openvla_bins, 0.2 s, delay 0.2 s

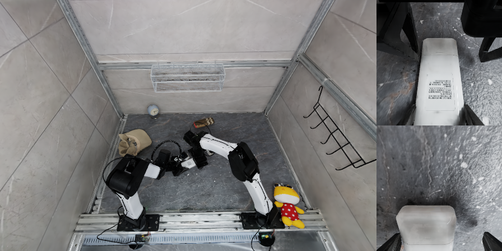R 55 226 951, -3 67 75, 45 68 -59, 91. L -21 247 944, 73 12 67, 43 68 -60, 53. Camera 907, -1 -63 -78

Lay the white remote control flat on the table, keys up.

131 122 118 145 107 141 243 129 127 126 110 131 110 105
